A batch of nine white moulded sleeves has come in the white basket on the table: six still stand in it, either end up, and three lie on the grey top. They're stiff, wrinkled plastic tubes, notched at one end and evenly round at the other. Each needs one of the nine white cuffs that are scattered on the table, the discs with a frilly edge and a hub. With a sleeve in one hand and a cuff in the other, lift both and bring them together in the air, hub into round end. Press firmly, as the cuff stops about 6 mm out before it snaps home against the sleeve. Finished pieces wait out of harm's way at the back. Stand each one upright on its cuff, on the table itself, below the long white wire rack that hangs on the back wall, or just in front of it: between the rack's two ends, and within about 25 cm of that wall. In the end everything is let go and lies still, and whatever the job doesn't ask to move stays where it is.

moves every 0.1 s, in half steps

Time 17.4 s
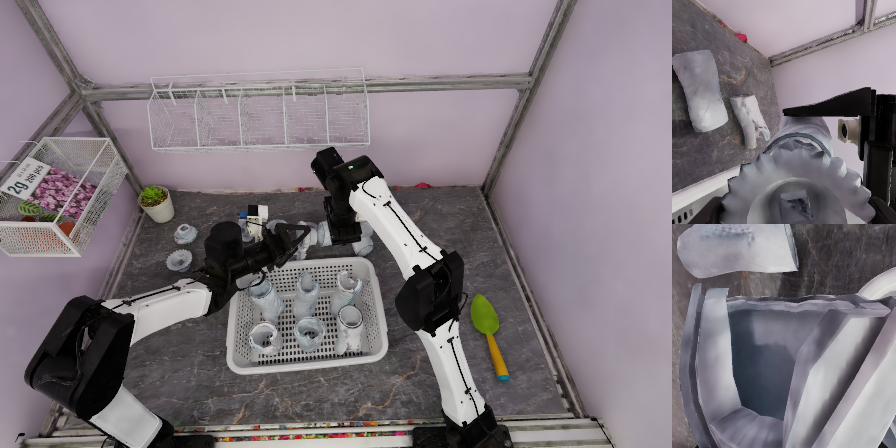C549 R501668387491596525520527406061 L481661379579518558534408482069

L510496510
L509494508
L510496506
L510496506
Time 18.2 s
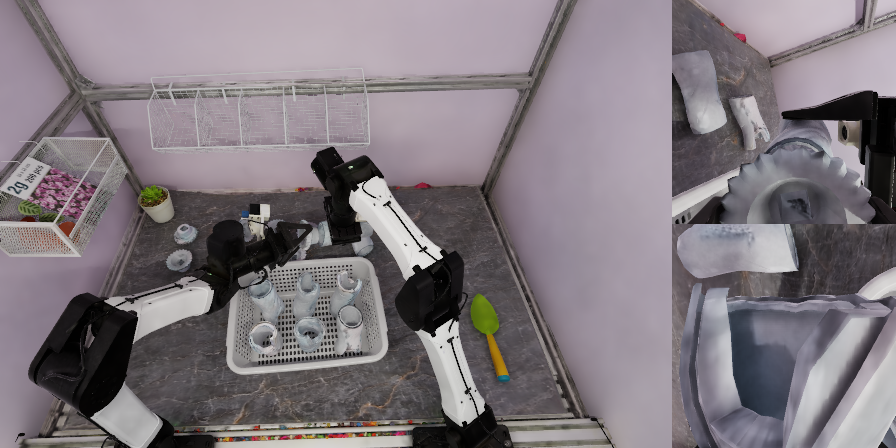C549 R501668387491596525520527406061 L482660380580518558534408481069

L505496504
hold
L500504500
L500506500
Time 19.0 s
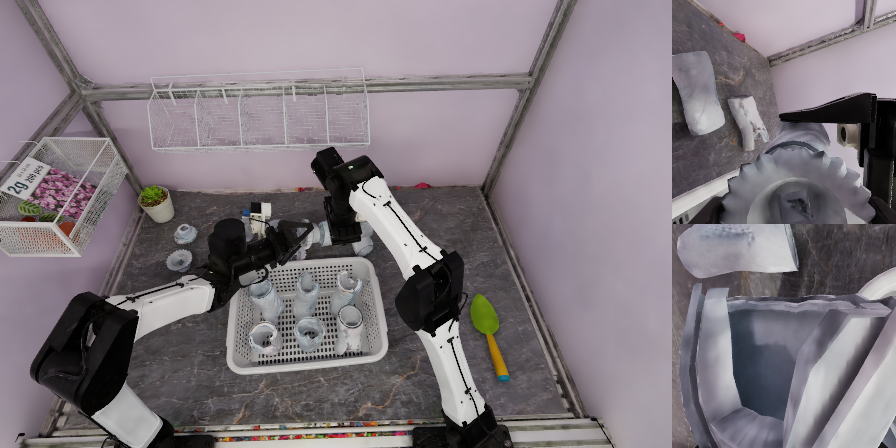C549 R501668387491596525520527406061 L483660380580518558534408482069

hold
L502500499
L504500500
L507502501
L508502502
L509502504
L510502506
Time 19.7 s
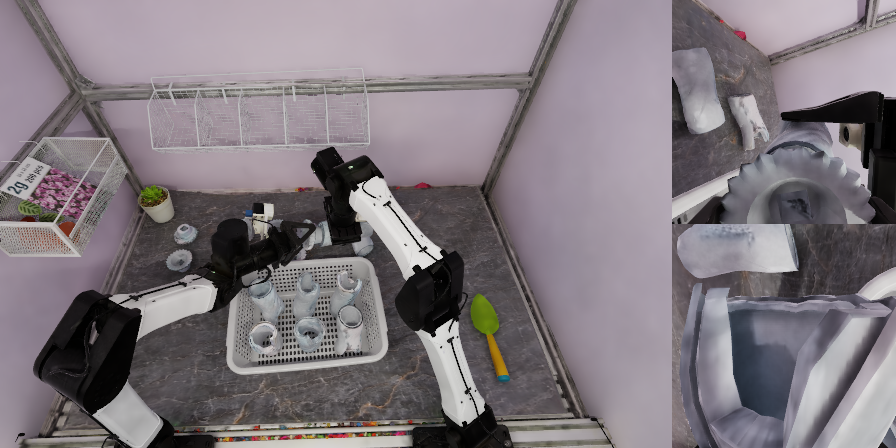C549 R501668387491596525520527406061 L484661380580519557534408482069

L516500507
L517502506
L520500507502500496490
L522498506
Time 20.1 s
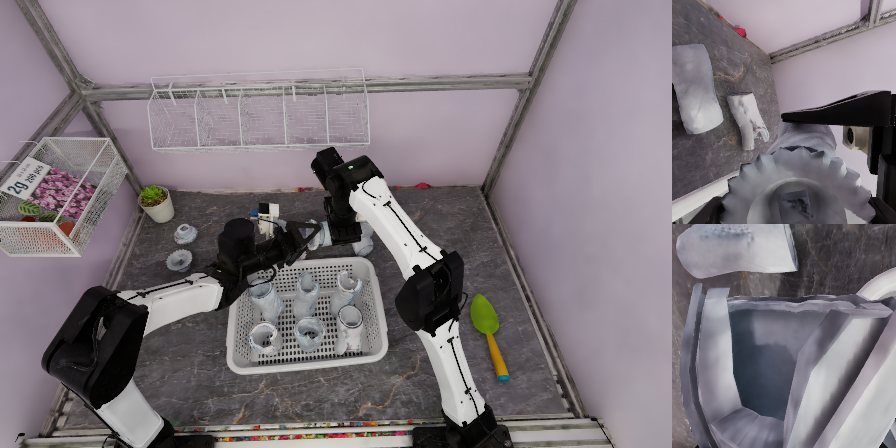C549 R501668387492596525520526406060 L487662381580519557534408483069

L524500505503502494490
L523500503503502494490
R495498498 L523500501503504494490
R492498498 L521504497502504496490
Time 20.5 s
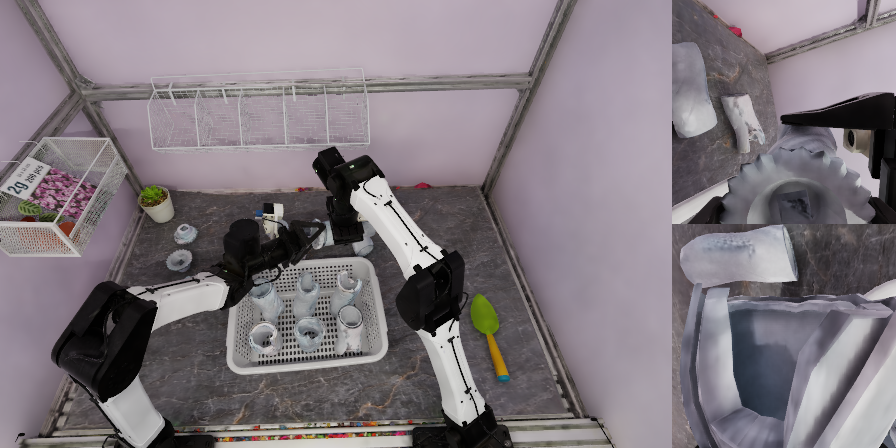C549 R503668387494596526520526406060 L490663382580517557532407483069

R489498497 L523508496501506497490
R488498495 L525510495501506497490
R485498494 L524512493
R484498493 L519512494
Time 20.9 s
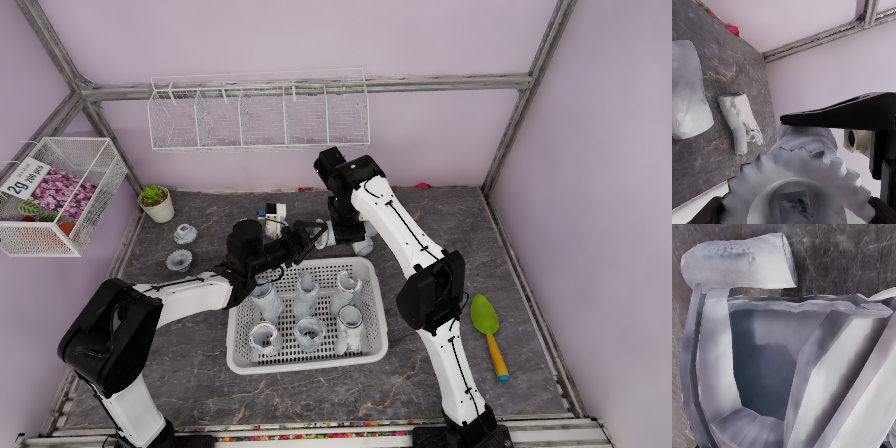C549 R504669387495596526520526406060 L491663383581516556531406482069

R482496492 L517510493
R482496492498498505490 L516510491
R483496494498498505490 L516508491
R483496494 L516510491
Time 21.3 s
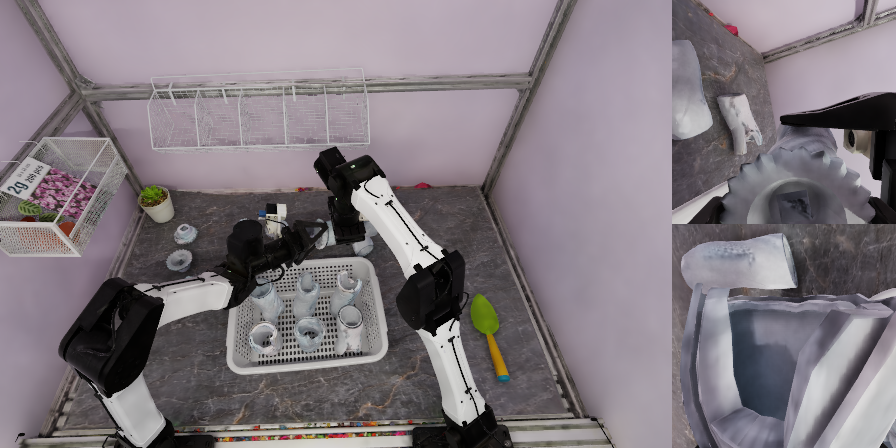C549 R504669387495596526520526406060 L491663383581516556530406482069

R483496494 L516510491
R483496494 L516508491
R483496494 L514508492
R483496494498498505490 L514508492
R483496494 L514508492
R483496494498498505490 L514508492
R483496494498498505490 L514508492
R483496494498498505490 L514508492
R483496494498498505490 L514512492499500503490
R483496494498498505490 L514516492499498503490
R483496494498498505490 L516516488497502506490
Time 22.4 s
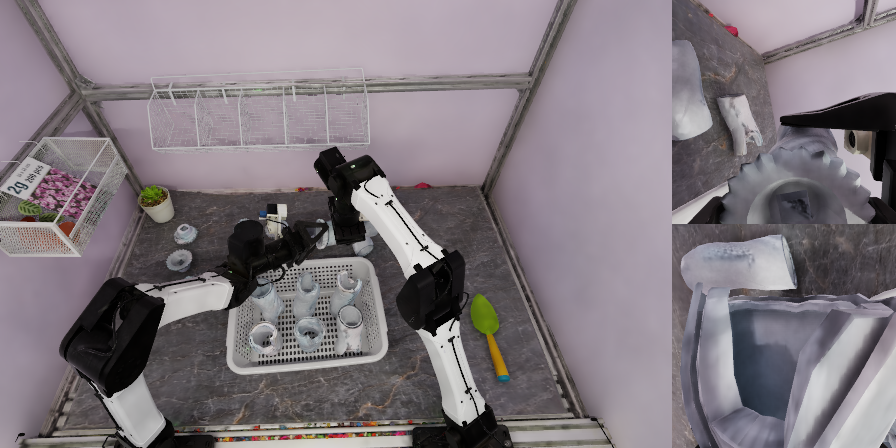C549 R504669387496597526520526405060 L491663383581516557531407482069

R481496495498498505490 L517516486494508510490
R480496493498496505490 L517508486496512505490
R480496493499496507490 L518500487498516501490
R477498492499496507490 L513498490502514495490
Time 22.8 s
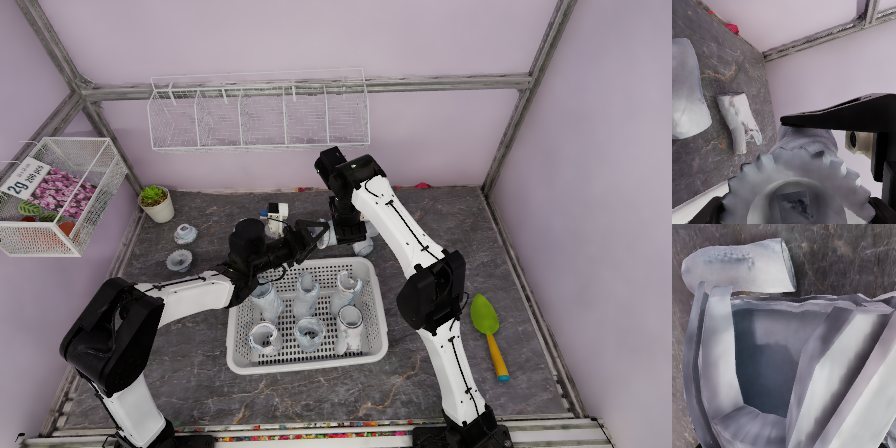C549 R505669387496597526519526405060 L492663383581516556531406483069

R476498495499496507490 L510496497506510490490
R476496495499496507490 L508500498506502490490
R477496497499498507490 L502504499506496490490
R479496496499498507490 L502508495504494495490
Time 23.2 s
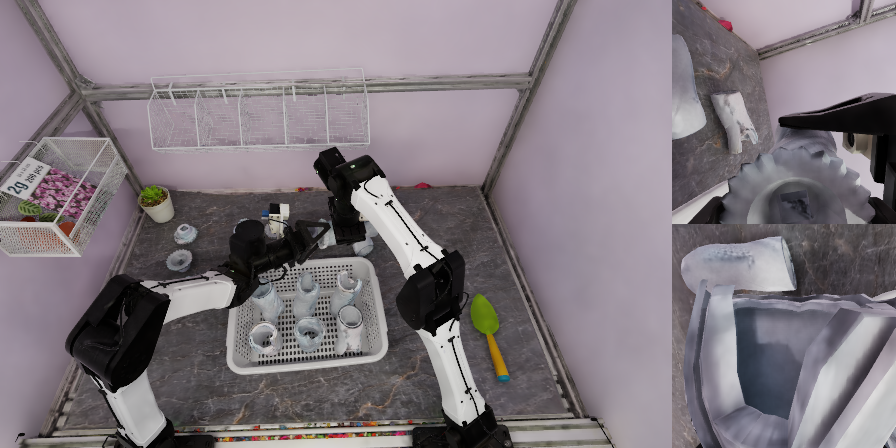C549 R504669387496597526520526406060 L493664383583513555527406482069

R481496495499498507490 L503512489503494501490
R481498495499498507490 L505516488500494504490
R481498495499498507490 L509514488498500505490
R481498495498498508490 L515510489497504506490
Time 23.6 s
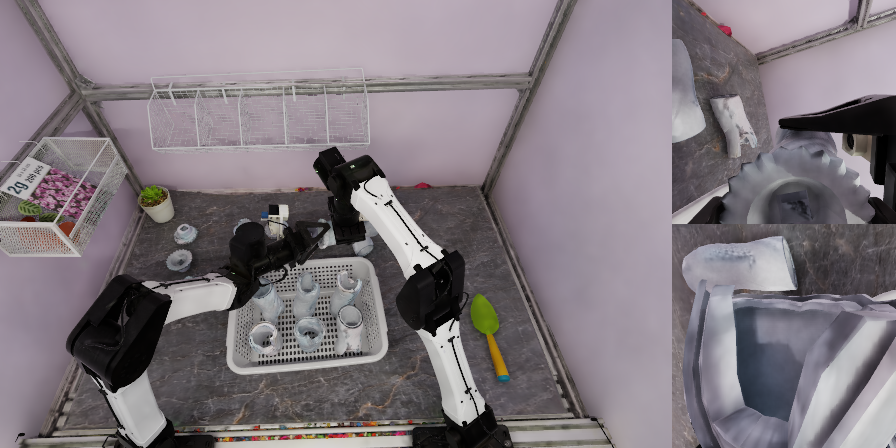C549 R504668387496596526520526406060 L493664383582512556527406481069

R481498495498498508490 L514510488497506506490
R481498495498498508490 L514510488497506506490
R481498495498498508490 L514510488498506505490
R481498495498498508490 L512510489498504505490
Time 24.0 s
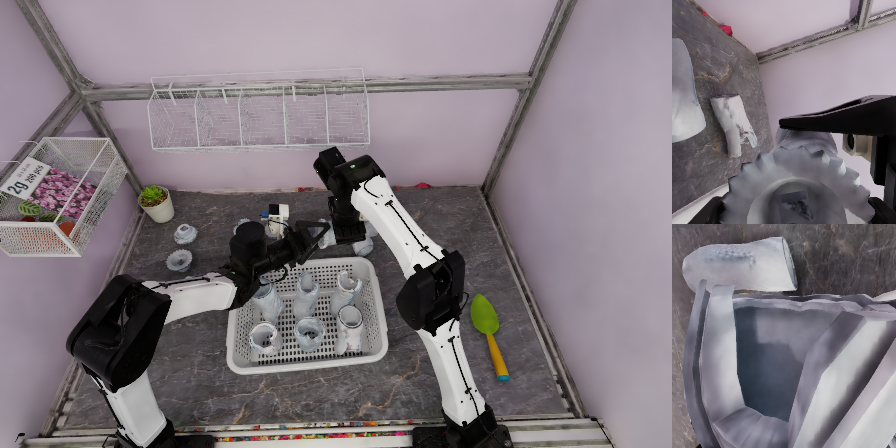C549 R504668387496596526520526406060 L493664383582513556527406482069

R481498495498498508490 L512510489498504505490
R481498495498498508490 L512510489498504505490
R481498495498498508490 L512510489498504505490
R481498495498498508490 L512510489498504505490
R481498495498498508490 L512510489498504505490
R481498495498498508490 L512510489498506505490
R481498495498498508490 L514510488498506505490
R481498495498498508490 L514510488498504505490
R481498495498498508490 L512510489498504505490
R481498495498498508490 L492504491500500512507
R481498495498498508490 L473498490500498516500
R481498495498498508490 L475496489499498514521
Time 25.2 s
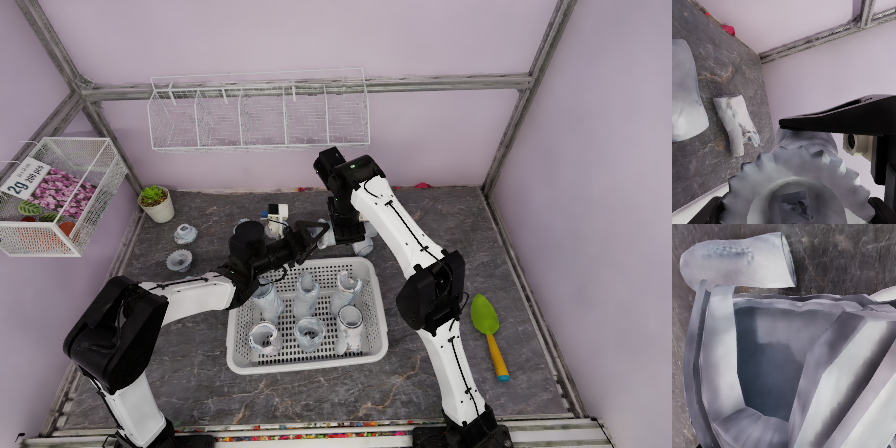C549 R502668386493597525520526405060 L492663383581515557530406482072

R484498495 L481492490500498509521
R502498503 L482494489501500506513
R543502526507510489490 L479486487
R550502536510512485490 L471476477505504502500
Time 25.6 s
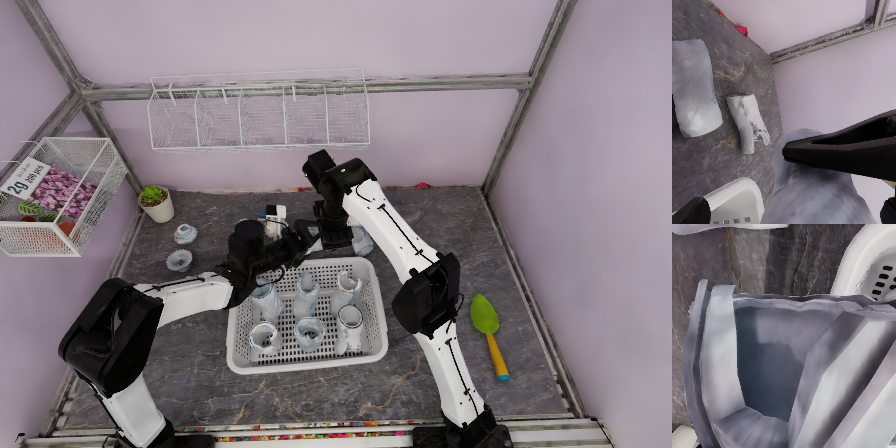C549 R495668383484596521523525406060 L490665383580519557533407485088

R547502533510510485490 L457474469505504502500
R535500533514500485490 L451478461505506502500
R522496536520490486490 L441482465505506504500
R519492542530478483490 L443488473504508507500
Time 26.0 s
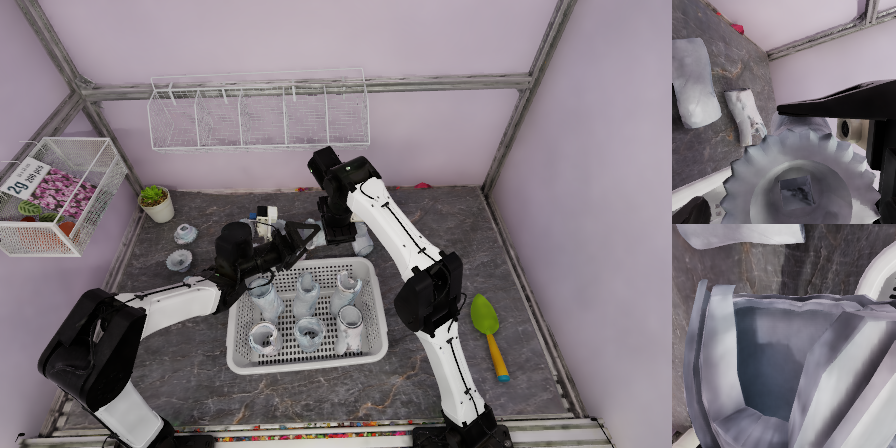C549 R496668386484595525524529407060 L485662379581518556533407483088

R518490545537468479490 L446492478504510511500
R521482545543462478490 L449492492504514516500
R519474549545460479490 L452494500505516518500
R519472549547458478490 L457488509507516517500
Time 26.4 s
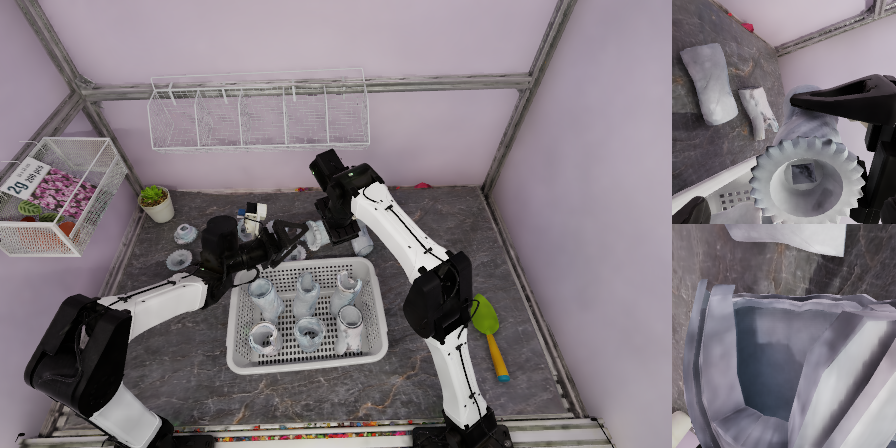C549 R496667389482592535542539418060 L478662380582523553537409481088

R517474550547458478490 L462480510512516516500
R516478548545458479490 L467484507510518517500
R517478550545460479490 L471494505507518517500
R518474552546460481490 L472500504505518518500
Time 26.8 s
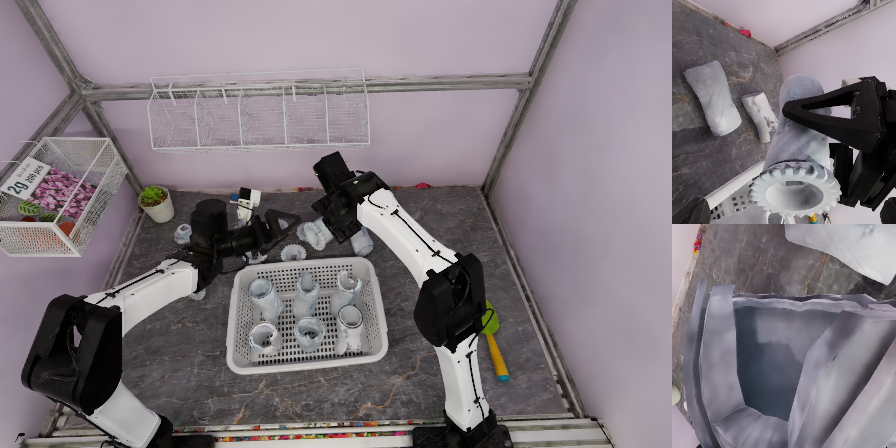C549 R496666393478587545560548437060 L474657383583525550542413473088

R520474551546460481490 L471508502504516519500
R516472548547460482490 L471512502502516520500
R512470546548460484490 L472508500503516517500
R508468546547458485490 L474508499503516517500
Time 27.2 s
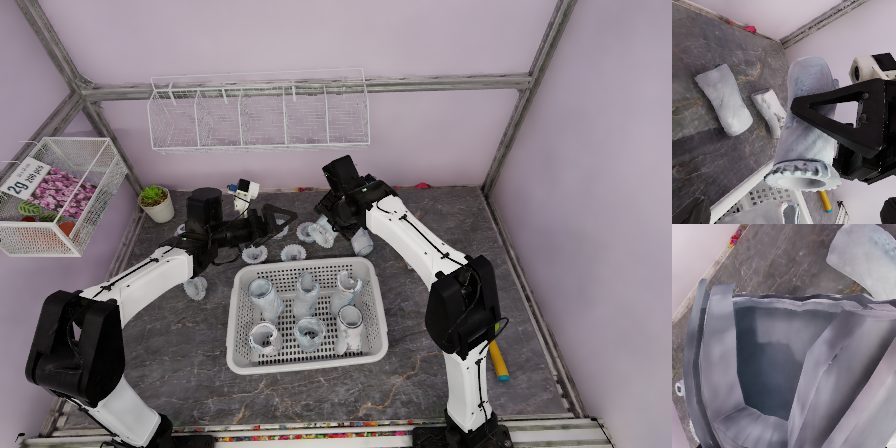C549 R497665396471580553574553459060 L471656386584530546547418468088

R506466547548458487490 L475508496503516517500
R502464547550460490490 L476508495503516517500
R500468541551460492490 L476508495503518517500
R496466537550460495490 L475508496503518517500
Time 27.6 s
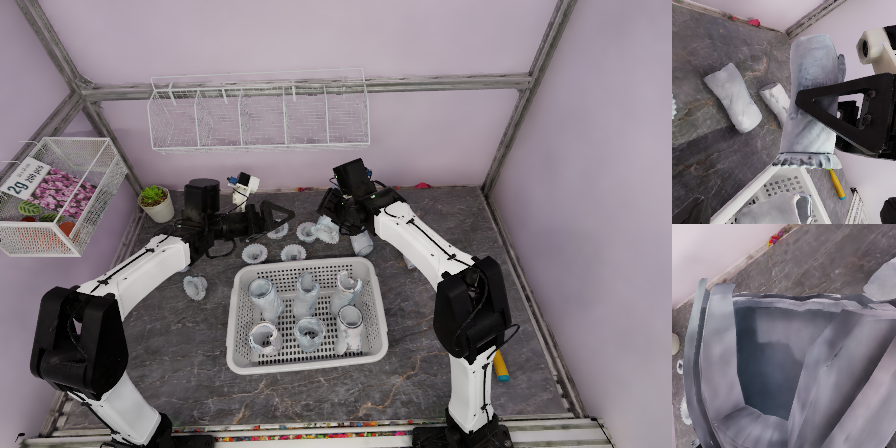C549 R496665400461572558581556485060 L470655387584536541551423463088

R492464534550458495490 L475508496502516515500
R492462534551458496490 L475508493500516516500
R490462531553458495490 L474508491500516516500
R491464528551460496490 L476506490500516516500
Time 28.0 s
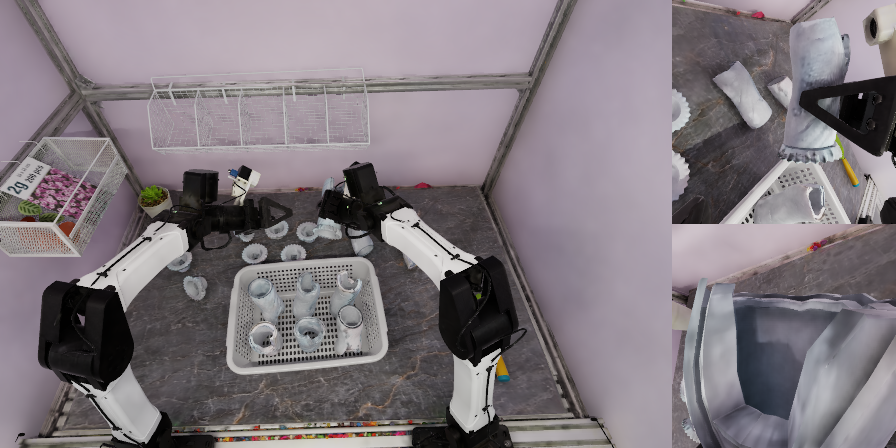C549 R494664402449562559582556511060 L468655389583541537555428458088

R491464528552460498490 L475508489502516515500
R491462528552460498490 L477510488499516514500
R492464527553460500490 L477510488499516514500
R487468526555462499490 L478508490499516514500
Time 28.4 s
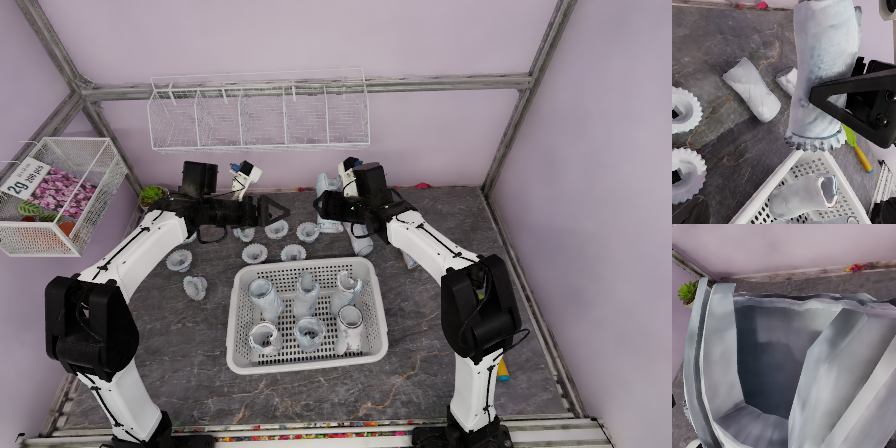C549 R492661404436551557576553538060 L466654390582547533558434452088

R482476522553462500490 L477506488499516514500
R472486516553464500490 L477506488499516514500
R467496514551464501490 L476508486499516514500
R466510513548466500490 L476510486499516514500
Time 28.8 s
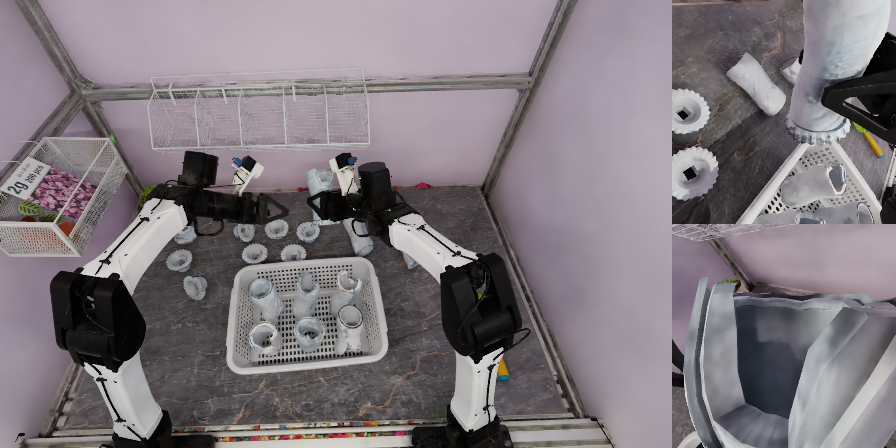C549 R487656404424537553564544562060 L465653390580552529558439446088

R466520513547468498490 L476510486497514515500
R456524507546472499490 L475510489497514515500
R444522499546476499490 L473510490497512515500
R440524492537482500490 L473510490497510515500
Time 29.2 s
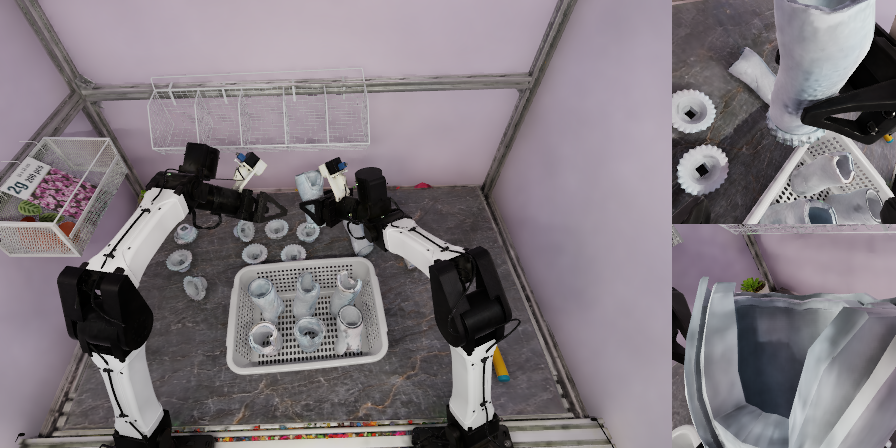C549 R481658403416528546554532578060 L464652391579556525558444441088

R437526483530486499490 L473512490495508512500
R445526485523492501490 L476510490496506509500
R462528494519496501490 L477510492495504507500
R473530501515500498490 L479510491496504505500
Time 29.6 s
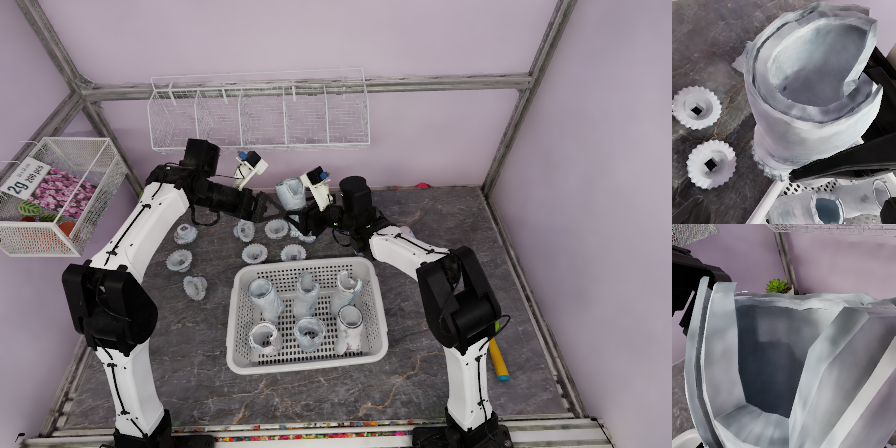C549 R471659398412523541546526585059 L464652391577560523559447438088

R487530510511504499490 L480508493
R491532508508504498490 L481506495
R493534508505506497490 L482504496
R491540508504506495490 L483504498498500501500
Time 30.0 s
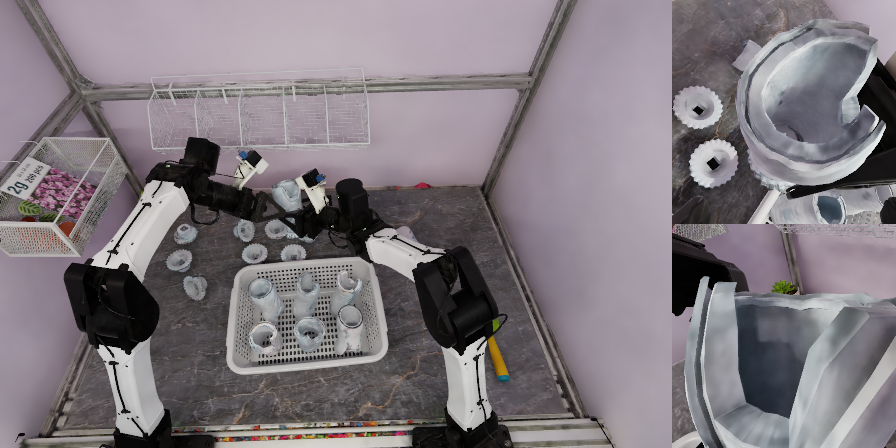C549 R469659397411521540544525586059 L463652391577560522559448438088

R490542506504504495490 L483504498
R491544508504504495490 L483504498
R493544508502506496490 L482502501
R497540511502506496490 L484502500
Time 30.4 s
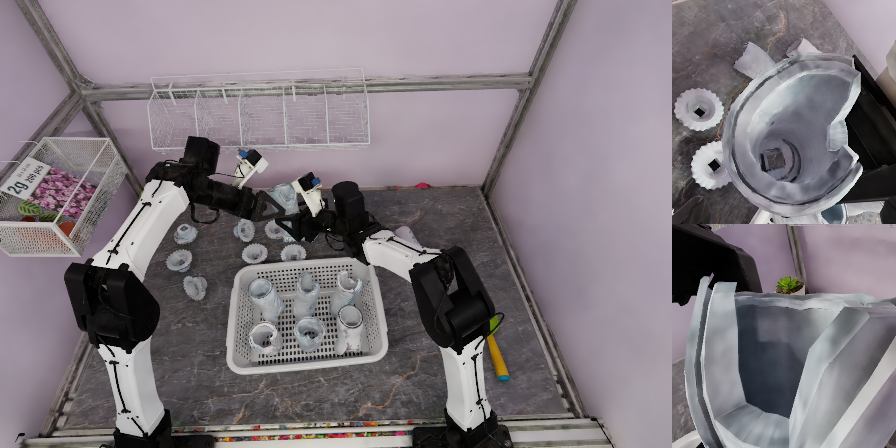C549 R467661396410522538543525587059 L463652391577560522558449437088

R500534512502508496490 L483504498
R502530515504508495490 L483506494
R503530517504508495490 L483506494
R504530516504508495490 L484506495
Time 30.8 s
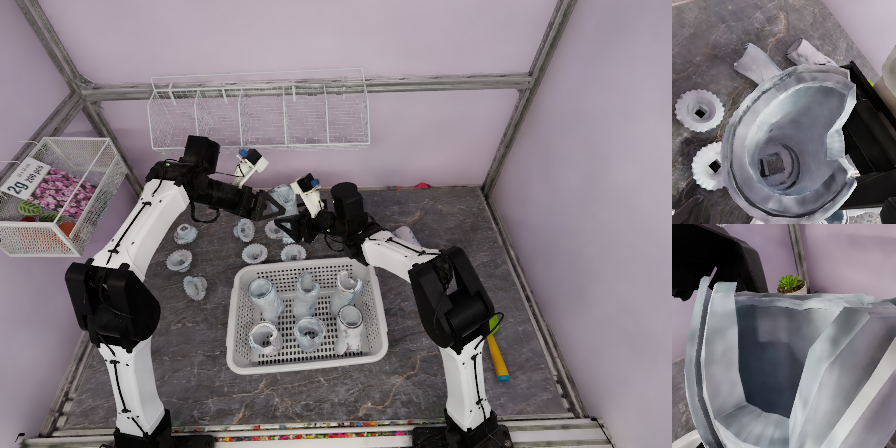C549 R466661395410522538542525587059 L463652392577560522559449437088

R504530516502508496490 L484506495
R503528514502508496490 L484506495
R503520510503506498490 L491504496
R501506506 L498502497
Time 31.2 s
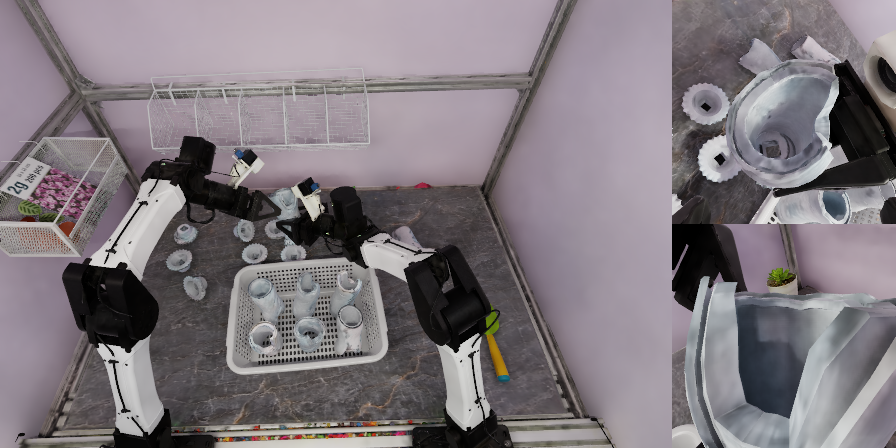C549 R467666397412524541546523586059 L461652391576561522560449438088

R499496503 L502502496
R498492501 L503500498
R500494500 L503500498
hold
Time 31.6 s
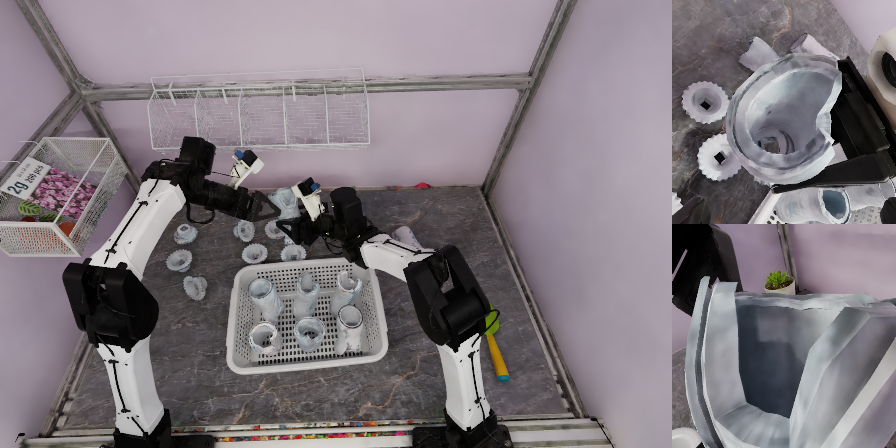C549 R467665397412523542546522586059 L461653391576561522560448438088

hold
hold
hold
L492494502503502494500
L481490506507506489500
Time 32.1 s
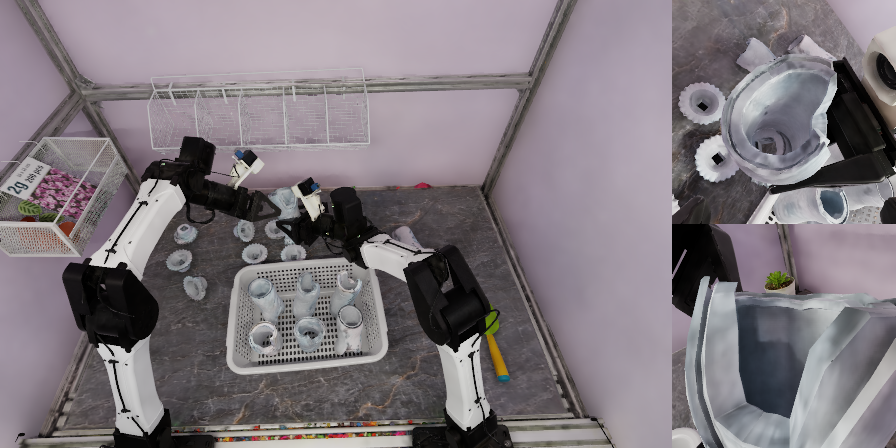C549 R467665397412523542546522586059 L461652391577560521558448438088

L473492518507506489500
L470498528506508490500
L507510528501508497500
L538514515497510502500
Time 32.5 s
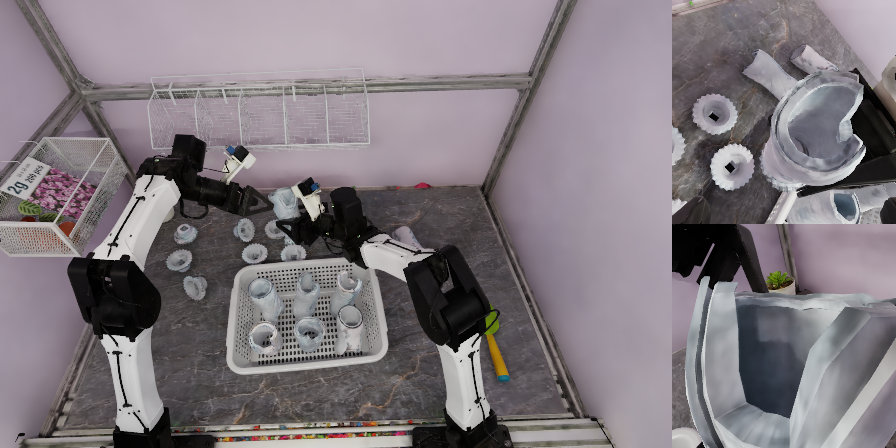C549 R467665397412523542546522586059 L457653396580556521555447436088

L554516502492508507500
L545506495494506506500
L534508499497502506500
L522510506497498506500
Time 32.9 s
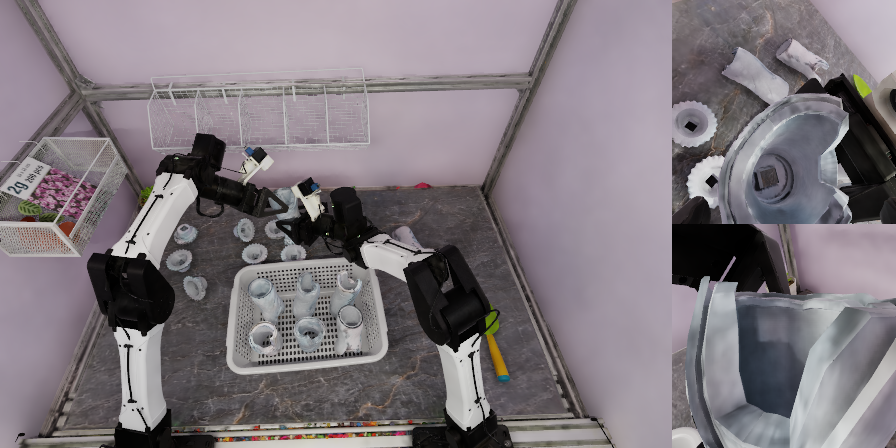C549 R467665397412523541546522586059 L466654396581557515551446433088

L519512512497496506500
L518514515498496505500
L522512510498498505500
L519508510
